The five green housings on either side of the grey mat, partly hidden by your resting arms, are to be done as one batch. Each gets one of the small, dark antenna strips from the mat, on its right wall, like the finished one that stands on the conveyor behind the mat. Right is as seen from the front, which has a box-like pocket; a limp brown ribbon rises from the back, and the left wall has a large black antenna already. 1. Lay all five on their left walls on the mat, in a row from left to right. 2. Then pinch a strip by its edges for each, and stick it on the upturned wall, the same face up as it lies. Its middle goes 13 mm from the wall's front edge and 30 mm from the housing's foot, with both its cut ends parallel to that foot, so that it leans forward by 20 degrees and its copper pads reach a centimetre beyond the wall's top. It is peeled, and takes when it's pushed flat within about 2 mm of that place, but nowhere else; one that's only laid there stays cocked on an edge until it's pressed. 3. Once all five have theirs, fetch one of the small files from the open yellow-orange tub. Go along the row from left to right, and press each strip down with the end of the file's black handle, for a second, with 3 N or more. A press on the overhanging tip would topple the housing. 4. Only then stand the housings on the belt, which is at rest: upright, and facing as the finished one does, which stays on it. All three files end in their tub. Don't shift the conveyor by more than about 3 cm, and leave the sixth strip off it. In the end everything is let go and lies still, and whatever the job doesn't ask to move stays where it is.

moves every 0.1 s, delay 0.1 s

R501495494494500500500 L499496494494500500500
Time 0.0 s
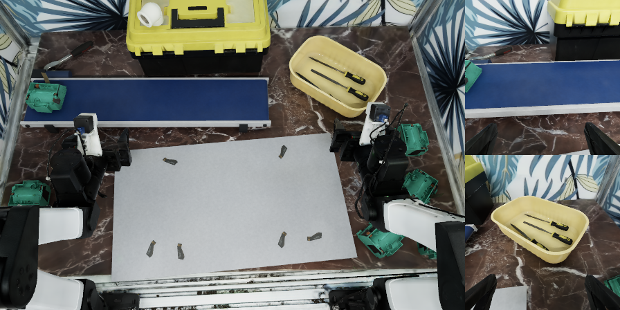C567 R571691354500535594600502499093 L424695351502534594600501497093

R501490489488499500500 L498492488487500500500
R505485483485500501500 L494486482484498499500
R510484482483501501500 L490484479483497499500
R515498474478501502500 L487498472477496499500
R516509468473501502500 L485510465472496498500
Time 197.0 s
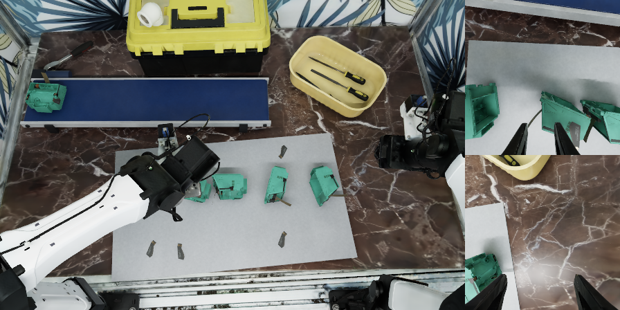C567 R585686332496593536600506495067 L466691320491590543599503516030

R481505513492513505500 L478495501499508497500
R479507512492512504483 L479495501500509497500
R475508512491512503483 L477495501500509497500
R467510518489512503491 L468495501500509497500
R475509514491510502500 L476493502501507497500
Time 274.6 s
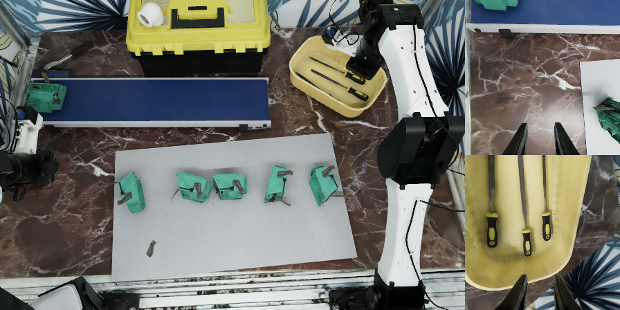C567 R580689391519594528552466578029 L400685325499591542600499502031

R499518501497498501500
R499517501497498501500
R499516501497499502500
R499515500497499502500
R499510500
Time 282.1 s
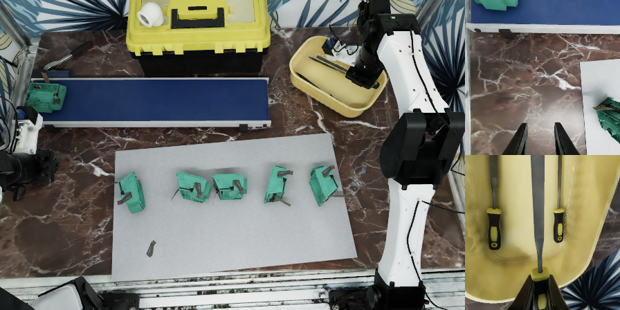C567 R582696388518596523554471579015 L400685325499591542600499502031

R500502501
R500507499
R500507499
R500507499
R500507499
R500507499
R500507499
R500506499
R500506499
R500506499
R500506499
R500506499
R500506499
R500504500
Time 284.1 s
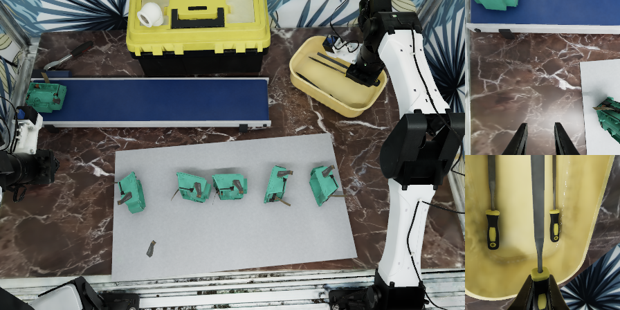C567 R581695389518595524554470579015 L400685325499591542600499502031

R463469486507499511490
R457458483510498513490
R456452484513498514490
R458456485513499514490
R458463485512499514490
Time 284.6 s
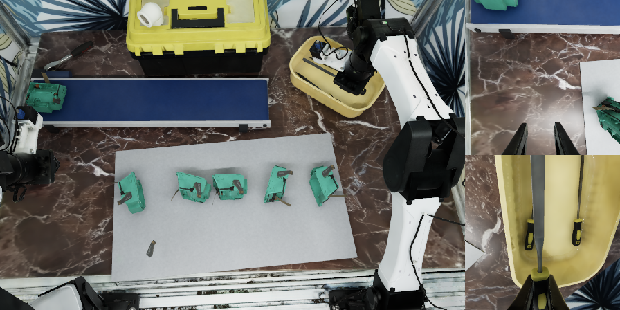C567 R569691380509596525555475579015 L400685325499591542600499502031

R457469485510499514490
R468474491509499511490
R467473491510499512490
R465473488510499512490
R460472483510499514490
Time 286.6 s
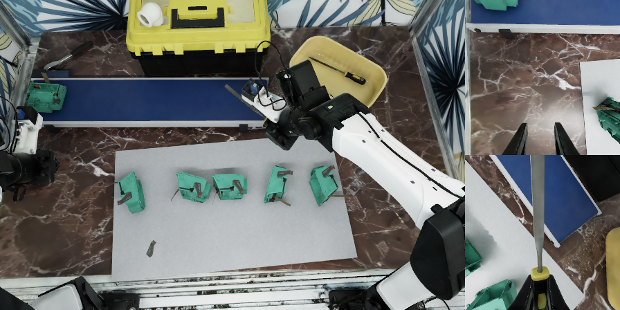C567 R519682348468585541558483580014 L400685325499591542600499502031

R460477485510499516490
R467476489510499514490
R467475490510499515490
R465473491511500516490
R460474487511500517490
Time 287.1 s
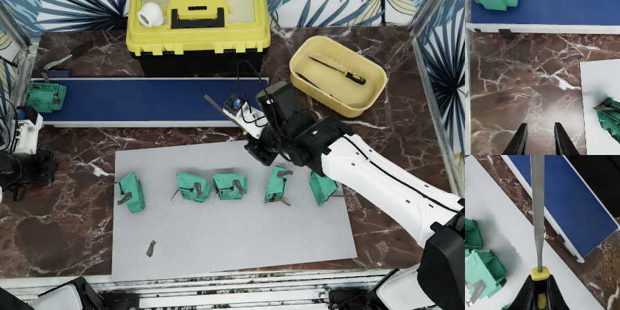C567 R507682340458579544558487580014 L400685325499591542600499502031

R467474491510500514490
R467473492510501515490
R466472492511501516490
R462473487511501517490
R468473490510500515490
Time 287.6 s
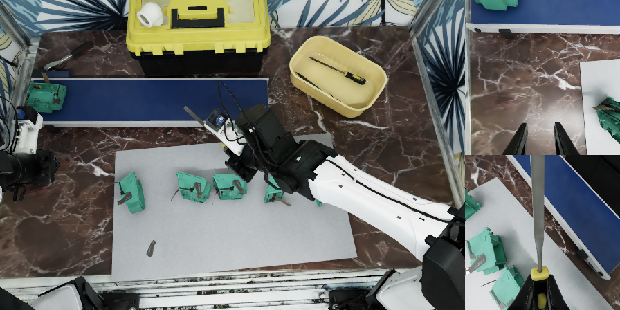C567 R495682332450573546557489581014 L400685325499591542600499502031

R468470492510501516490
R466469492511501517490
R461471487511501517490
R468473490509500515490
R468475491509501515490
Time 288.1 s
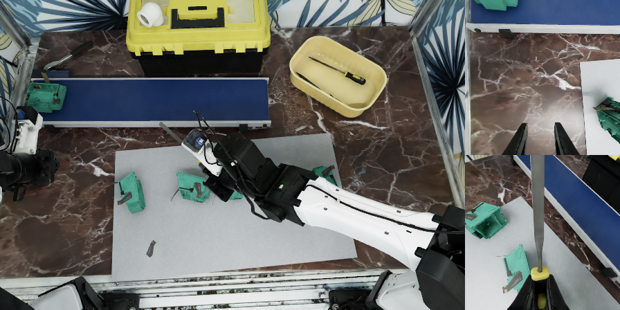C567 R482680323440564547555491583014 L400685325499591542600499502031

R466479491508501516490
R462483487508501516490
R468484489507500514490
R468482489507500514490
R467480489507501515490
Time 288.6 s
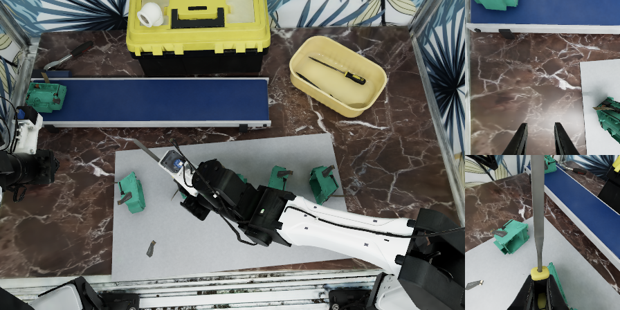C567 R471680315432555548554493584014 L400685325499591542600499502031

R461482485508500516490
R468482487506500514490
R468480489506500515490
R466476489507501516490
R459476485507500517490
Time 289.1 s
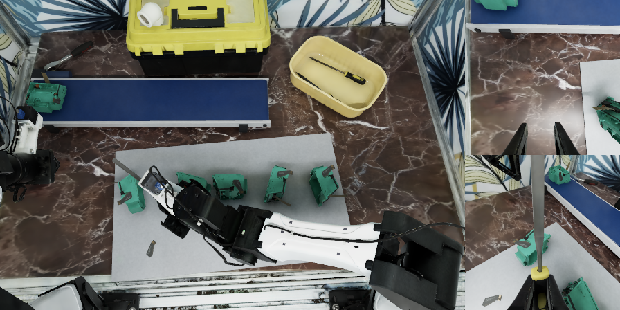C567 R460682308427548548552494585014 L400685325499591542600499502031

R465475488506500515490
R464470489506500517490
R465467491507501518490
R463468491507501519490
R465472488506500517490
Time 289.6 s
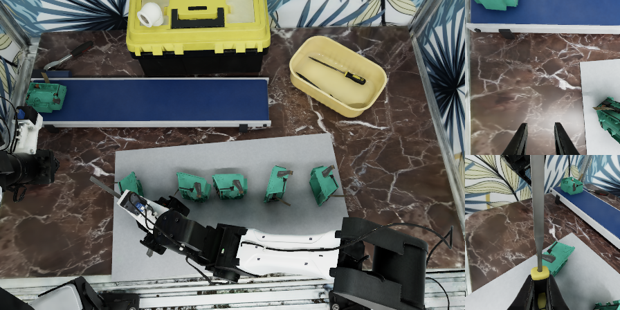C567 R448684300422540548550494586014 L400685325499591542600499502031

R472474492505500516490
R477474496504501515490
R480475498504501514490
R482476498504501513490
R484476498503501512490
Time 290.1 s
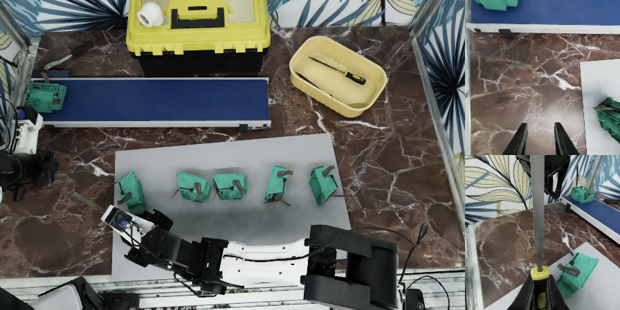C567 R441685295419533547549495587014 L400685325499591542600499502031

R485476498503501511490
R485476499503501511490
R485477499503501511490
R487478499503501511490
R490477500502501510490
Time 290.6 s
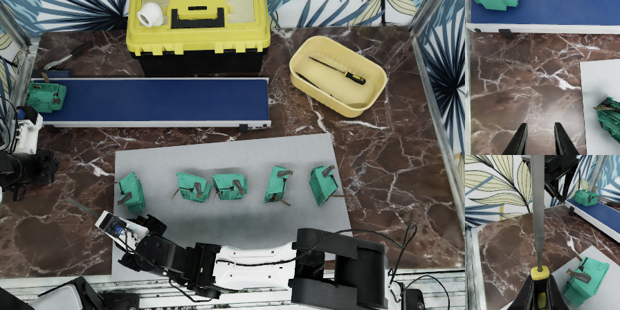C567 R437686293418530548549495587014 L400685325499591542600499502031

R491476501502501510490
R492474502502501509490
R492475503502501509490
R492475503502501509490
R493477502502500509490
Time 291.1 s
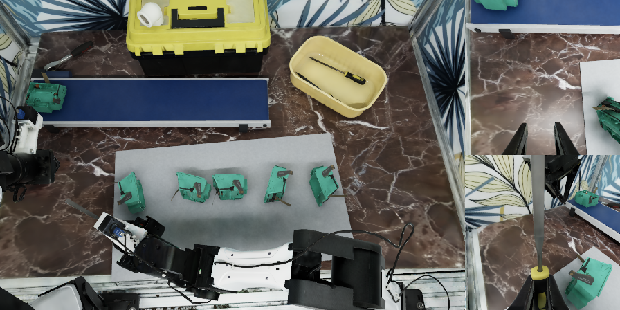C567 R437686293417529548549496587014 L400685325499591542600499502031

R494479502502500508490
R497486501501500505490
R498492501
R499496500
hold
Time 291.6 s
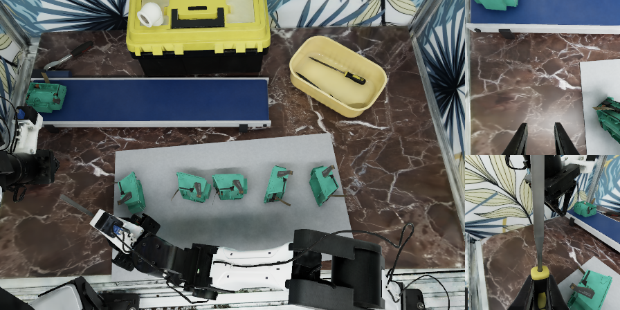C567 R435681293415522548549498587014 L400685325499591542600499502031

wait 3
R503501515
R505501530500499499490
R505501534
R507501540
R505502533501498500490
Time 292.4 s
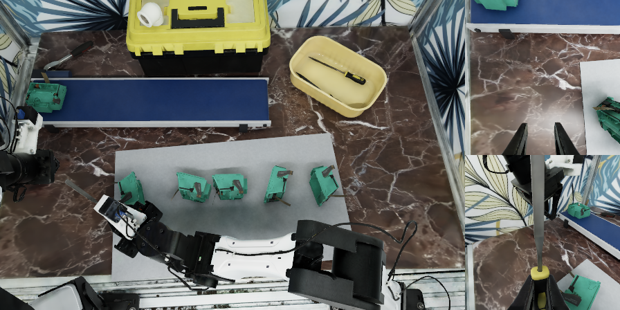C567 R437680304417522551552499585014 L400685325499591542600499502031

R503504526501497499490
R501505520500496499490
R499505514500496499490
R498510507500496499490
R498515502500497498490
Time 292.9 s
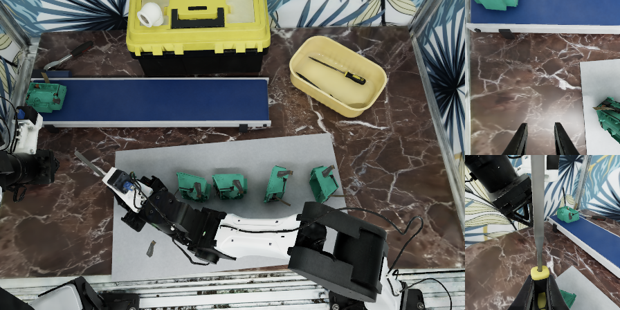C567 R438679312416520551552499586014 L400685325499591542600499502031

R499519500500497498490
R500518499500498498490
R500517500
R501517500
R502519500500498498490
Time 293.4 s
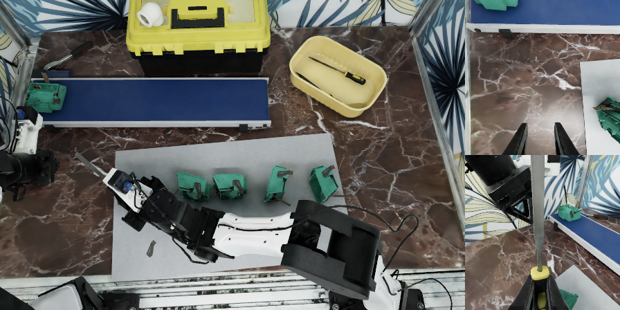C567 R437682312416520550551499586014 L400685325499591542600499502031

R503518499499498497490
R503515499499498497490
R503514499499498497490
R504514500499498497490
R504515500499498497490
R504514500499498497490
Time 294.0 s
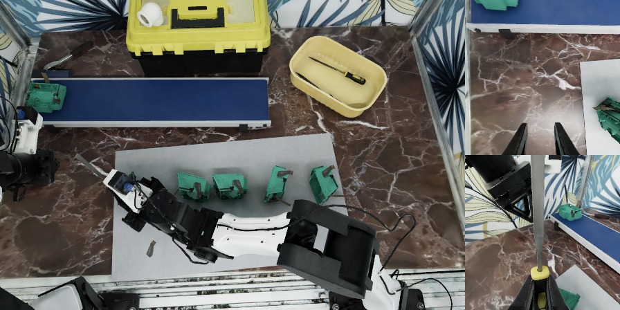C567 R437683312416520550551499586014 L400685325499591542600499502031

R503513500500499497490
R502510499
R500506498
R500501499
hold
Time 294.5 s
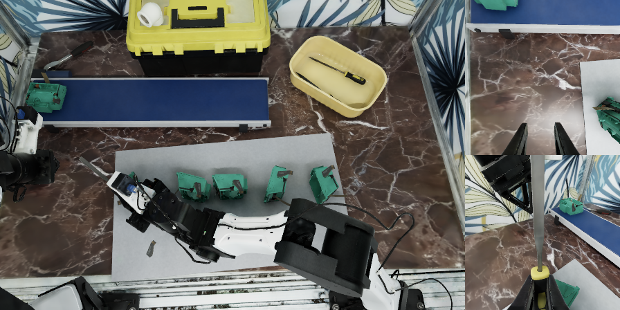C567 R438686312416523549550498587014 L400685325499591542600499502031

hold
R500501500
R499503500500500501490
R500506500
R500509500
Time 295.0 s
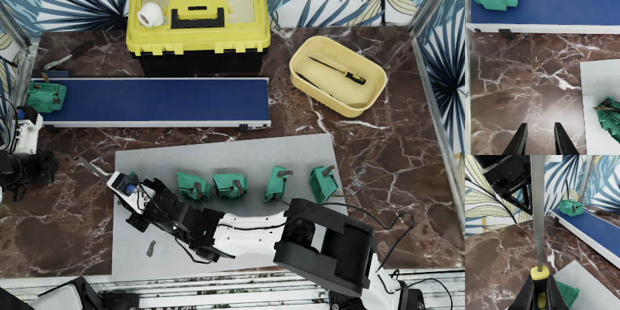C567 R438686312415522549549498587014 L400685325499591542600499502031

R500510500
R500510499499500499490
R501510499
R502513499498500497490
R503516499498500496490
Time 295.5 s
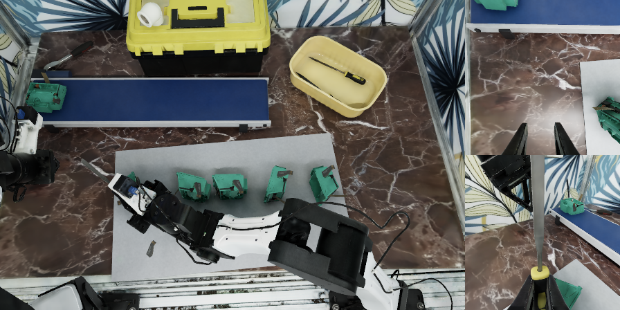C567 R437688312415521548549498587014 L400685325499591542600499502031

R504519499497500494490
R504522498497500493490
R504523498497500493490
R504523498497500493490
R504523498497500493490
R505523498497500493490
R505523498497500493490
R504522498497500493490
R504522498497500493490
R504522498497500493490
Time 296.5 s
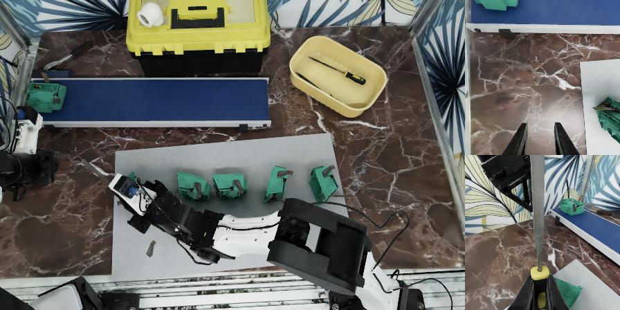C567 R437688312415520549549499587014 L400685325499591542600499502031

R504520498497500494490
R504519499497500494490
R504521498497500493490
R505524498497500492490
R505524498497500492490
R505524498497500492490
R505524498497500492490
R505524498496500492490
R505523498496500493490
R505524498497500492490
R505524498497500492490
R505524498497500492490
R502505499499500498490
R499486501501500504490
R496469502503501510490
R494452503505501514490
R494450503505501514490
R495448504505501514490
R495439504505501514490
R495431504505501514490
R509433499504503511490
R523437494502505509490
R534440490501506508490
R537446488501507507490
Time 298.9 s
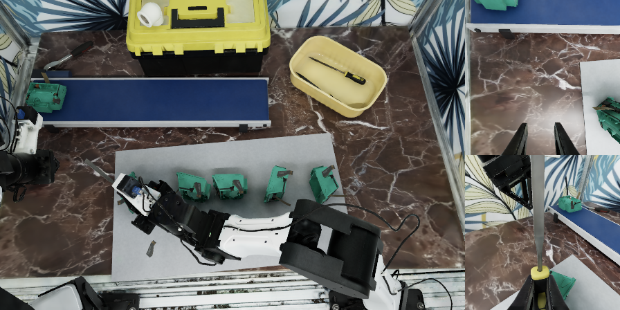C567 R442686311417525549550498586014 L400685325499591542600499502031

R537452487500508506490
R536456488500509506490
R536458489500509506490
R533458491500509507490
R529458493500509507490
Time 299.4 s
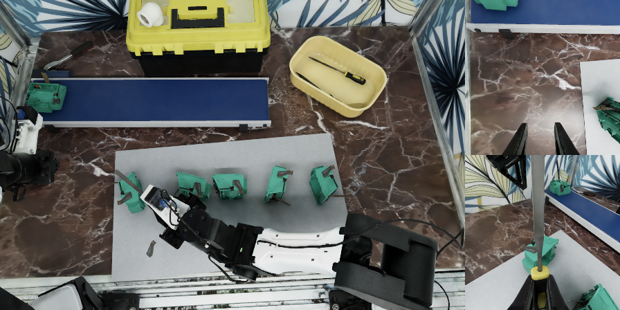C567 R459686304423536553555495583014 L400685325499591542600499502031

R523459496501508508490
R517462498502507509490
R513465499502506510490
R509466500502506511490
R505463500503505512490
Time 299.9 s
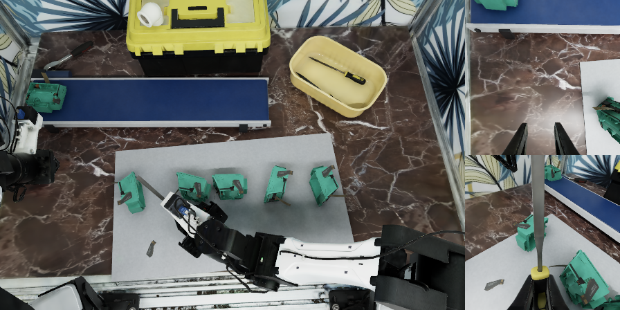C567 R470689301430544556559493580014 L400685325499591542600499502031

R502459501503505513490
R501458502503504514490
R501458502503504514490
R501460502503504514490
R499459502504504514490
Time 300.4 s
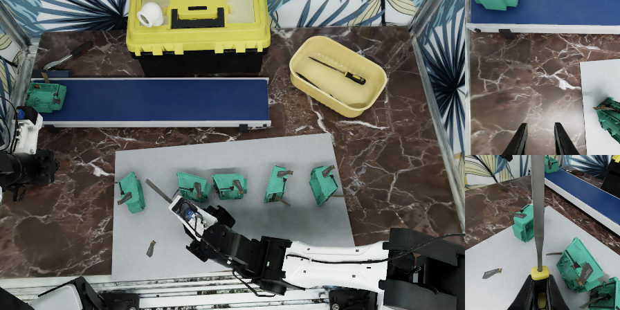C567 R474690300432546557561493579014 L400685325499591542600499502031

R496457503504503514490
R493456504504503515490
R492455505504503515490
R492455505505503515490
R492455505505503515490
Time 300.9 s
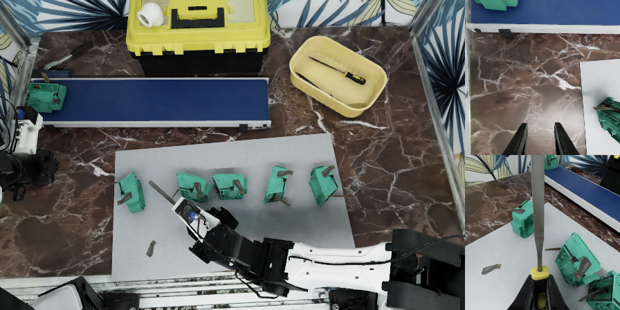C567 R475690299432547557561493579014 L400685325499591542600499502031

R492458504504502514490
R492466504503502512490
R493479503502501508490
R494489502501500505490
R497496500
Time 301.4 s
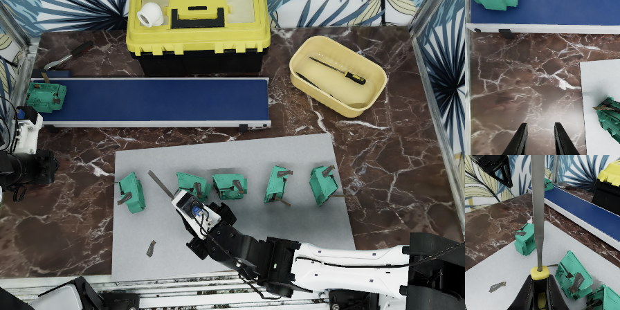C567 R473680300429536560564498577014 L400685325499591542600499502031

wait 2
R499502499
R500502499
R500502499
R500502499
R500502499
R500502499
R500502499
R500502499
hold
R500502500
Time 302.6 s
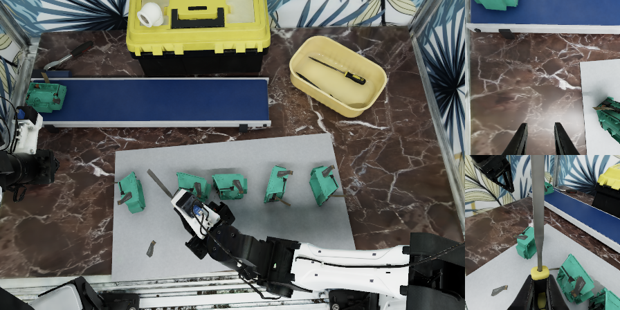C567 R473679300428535560564499577014 L400685325499591542600499502031

R500502500
R500502500
hold
R503503515
R505503530500499499490
R505503535
R505502538
R501500531502497500490
R500498527502497501490
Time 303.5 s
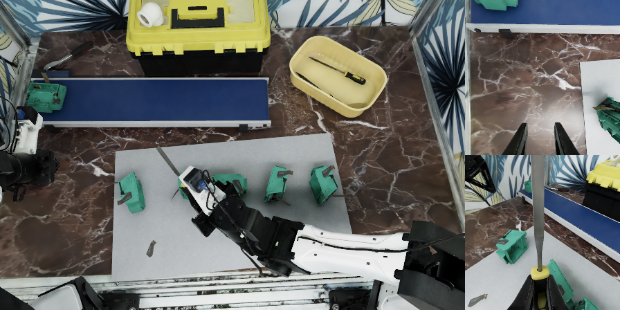C567 R476680312430537561566499575014 L400685325499591542600499502031

R499498522502497501490
R500497519502498501490
R498502511
R497506505
R497509502
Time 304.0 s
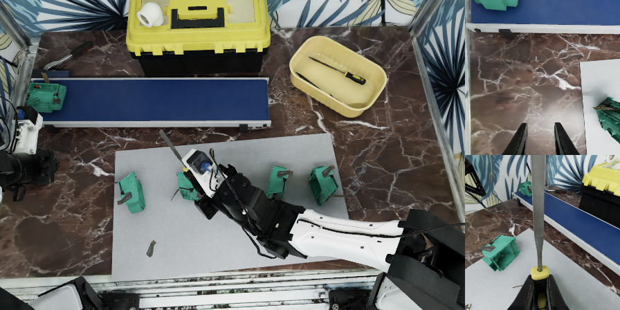C567 R476681319429536560564500576014 L400685325499591542600499502031

R499510501
R501511501
R502513501501500499490
R504516500
R504514500
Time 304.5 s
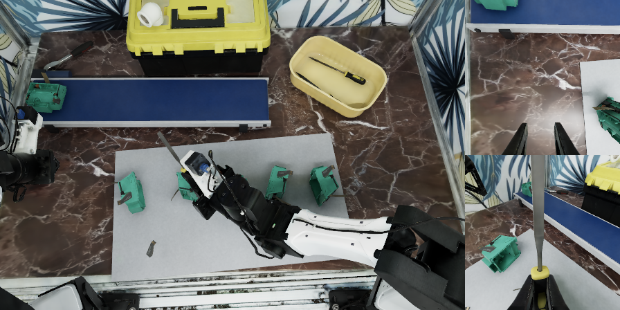C567 R475682320428535560564500577014 L400685325499591542600499502031

R504511500
R504509500
R504508501
R504508500
R504509500
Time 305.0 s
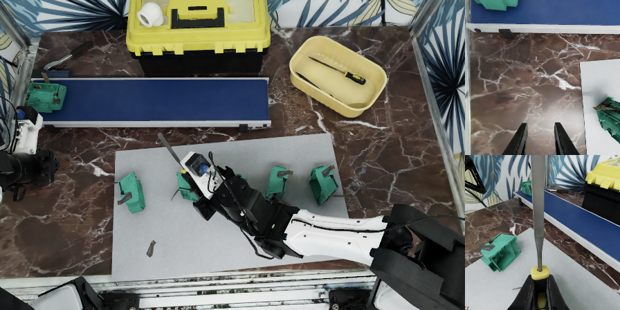C567 R475683319428535560564500577014 L400685325499591542600499502031

R504508500
R503505501
R501501501
hold
hold
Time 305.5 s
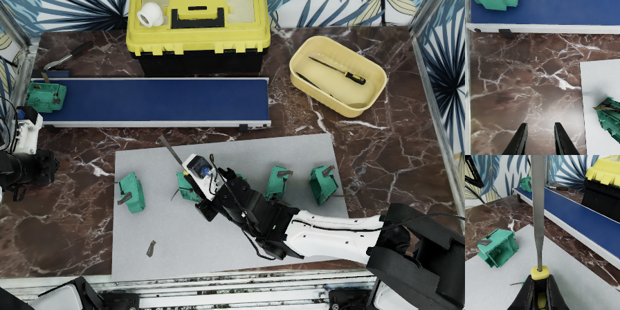C567 R476685319428536560564498577014 L400685325499591542600499502031

hold
R500503501
R499505501
R499507500
R500507500
R501508499
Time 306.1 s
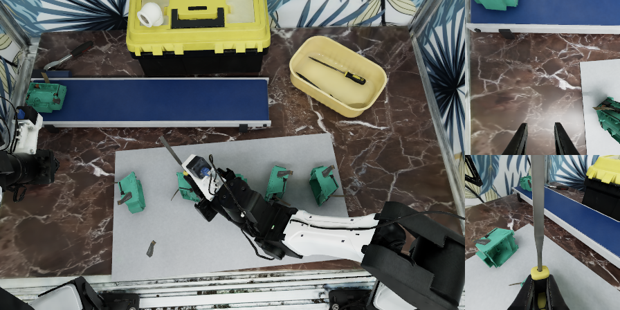C567 R475687320429536560564498577014 L400685325499591542600499502031

R501509499500500500490
R502509499499500499490
R502508499499500498490
R503511498498500496490
R504514497497500495490
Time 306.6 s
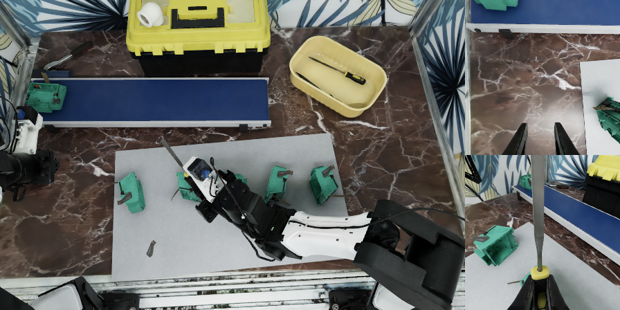C567 R476689319428535560564498577014 L400685325499591542600499502031

R505516497497500495490
R505515497497500495490
R505515497497500495490
R505515497497500495490
R505515497497500495490
R505515497497500495490
R504515497497500495490
R504515497497500495490
R504514497497500495490
R504514497497500495490
R504514497497500496490
R504512498497500496490
R505517497496500495490
R507521495495500493490
R507521496495500493490
R507521496496500493490
R507520496496500493490
R507520496496500493490
R507521496495500493490
R507521496495500493490
R507520496495500493490
R507521496496500493490
R503506499499500498490
R499491501501500503490
R495477504504500507490
R491463507507500511490
R492461506507500511490
R492459506506500511490
R492451506506500511490
R492442506506500511490
R503444496505503509490
R513446486505506509490
R519451481505508509490
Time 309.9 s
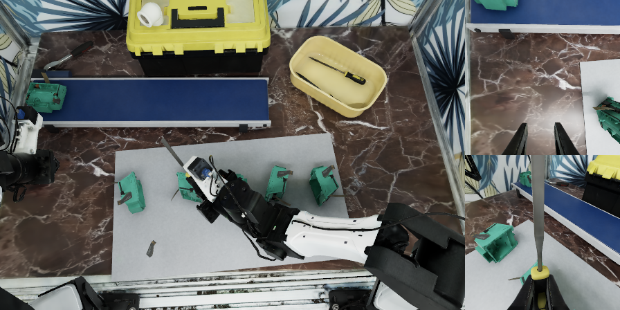C567 R478685318430538561565497576014 L400685325499591542600499502031

R524462477504509508490
R523468481503510508490
R522469486503511508490
R516465490504510510490
R512466494504509511490
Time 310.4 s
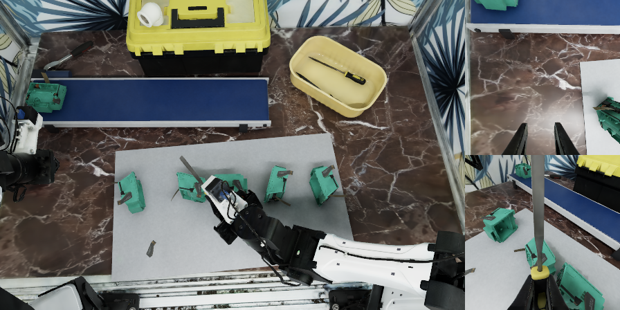C567 R488686308436542564569494572014 L400685325499591542600499502031

R508469496504508512490
R505470498504507512490
R502469499504506512490
R500466500504506513490
R499465500505505514490
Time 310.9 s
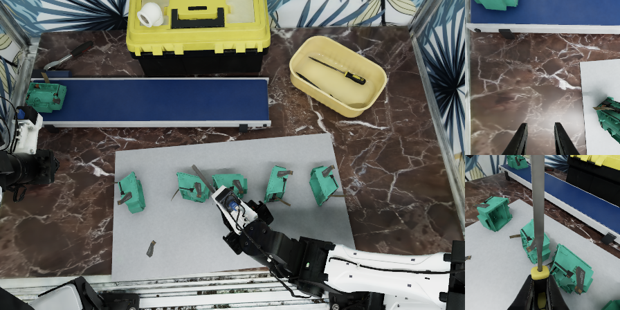C567 R494688304442545567572491569014 L400685325499591542600499502031

R499467500504505514490
R499468500504505514490
R496465502504504515490
R493463503505503515490
R492463504505503515490
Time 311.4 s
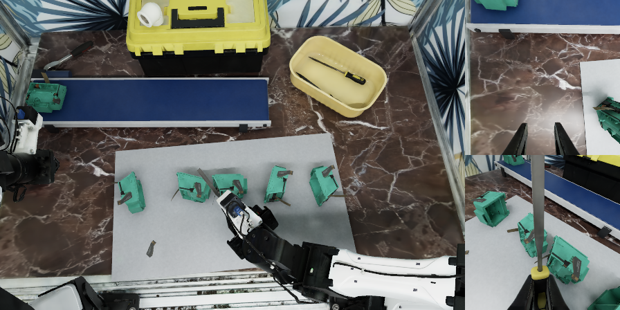C567 R496689303444546569574490567014 L400685325499591542600499502031

R491463504505503515490
R491463504505502515490
R491463504505502515490
R491465504504502514490
R492472504503502512490
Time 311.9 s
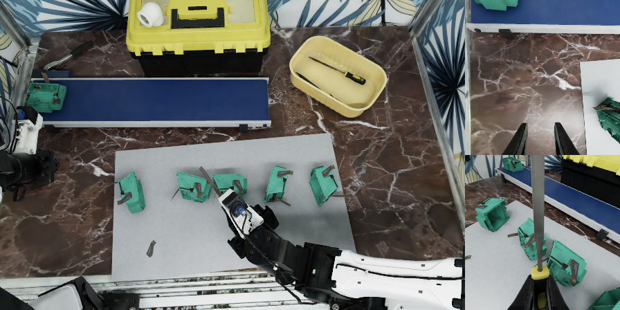C567 R496686303443542570575492566014 L400685325499591542600499502031

R493481503502501508490
R494487503502500505490
R495491501501500503490
R497496501
hold
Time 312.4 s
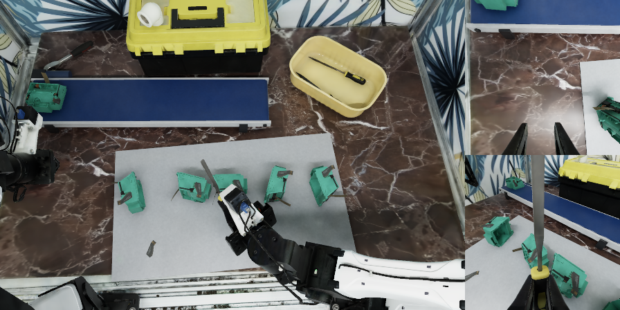C567 R494680304440535572576498564014 L400685325499591542600499502031

hold
R501503500
R501503499
R501503500
R501503500
R501503500
R500503500
R500503500
R500502500
R500502500
R500502499
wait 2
